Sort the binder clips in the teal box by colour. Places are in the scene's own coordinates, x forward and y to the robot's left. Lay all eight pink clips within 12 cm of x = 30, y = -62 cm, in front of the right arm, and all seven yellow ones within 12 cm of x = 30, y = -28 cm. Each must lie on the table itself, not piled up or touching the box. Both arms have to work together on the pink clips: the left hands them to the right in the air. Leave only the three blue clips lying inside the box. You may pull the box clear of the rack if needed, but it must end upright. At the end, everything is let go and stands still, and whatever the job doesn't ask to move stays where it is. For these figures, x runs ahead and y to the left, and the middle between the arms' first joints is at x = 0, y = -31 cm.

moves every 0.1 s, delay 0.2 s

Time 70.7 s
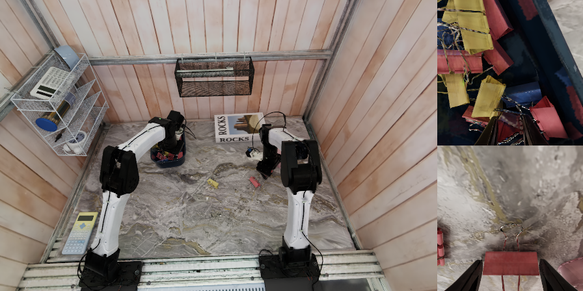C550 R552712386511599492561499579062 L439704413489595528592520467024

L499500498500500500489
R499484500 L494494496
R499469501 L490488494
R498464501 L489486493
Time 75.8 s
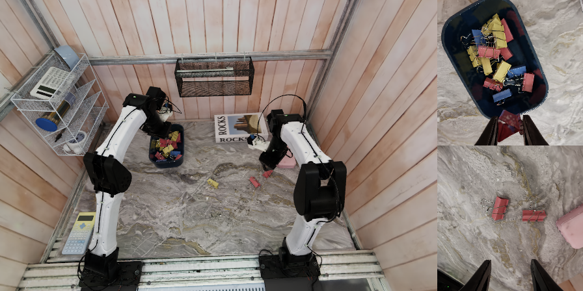C550 R544680375490599506564501576043 L437673409508596525595500468024

R456486513518503527500 L532503483485497475490
R455483515519503528500 L533501484486497475490
R455481516519503528500 L533499485486497475490
R456480516519503529500 L533499485486497475490
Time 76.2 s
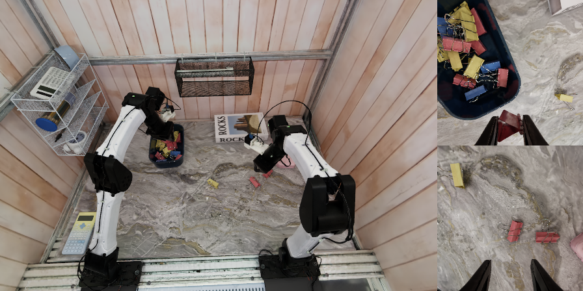C550 R534679374469593520567506574043 L444673404528595516593478471024

R456478516519503528500 L533497485486497474490
R457477516520503528500 L533494486487497474490
R457475516520502528500 L533485488490497473490
R458473516520502528500 L534476489493497472490
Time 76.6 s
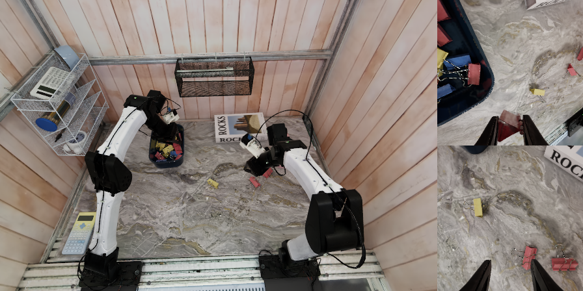C550 R523678374450580534568512572043 L452674400546589504587456479024

R459470517521502529500 L534472489494497471490
R459467517523503529500 L535472490494497471490
R460464517523503529500 L535473491493497471490
R461460517524503529500 L535475491493497471490
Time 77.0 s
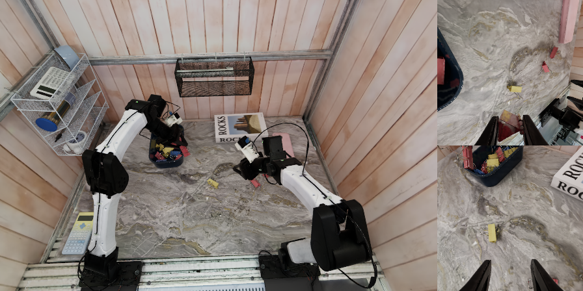C550 R513677374436561546567518572043 L460673396563577499577437488024

R462456517525503530500 L535475491493497471490
R463456515525504530500 L536473489493498471490
R469463515523505529500 L537469490494499471490
R475468514522506528500 L536468491495499471490
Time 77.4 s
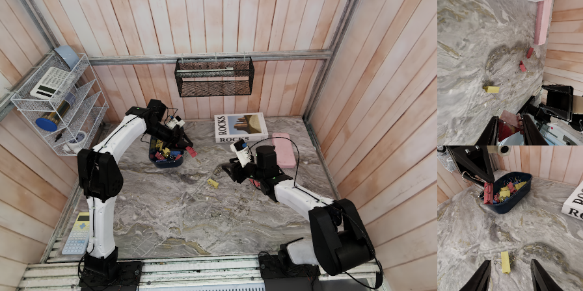C550 R501674375425537555565522573043 L467671393579562497562421499024

R482467512519505522500 L527471494497500477490
R486463509516503516500 L518474497500501483490
R492462507514502511500 L511476501502502488490
R495471506510502508500 L507481498502503491490
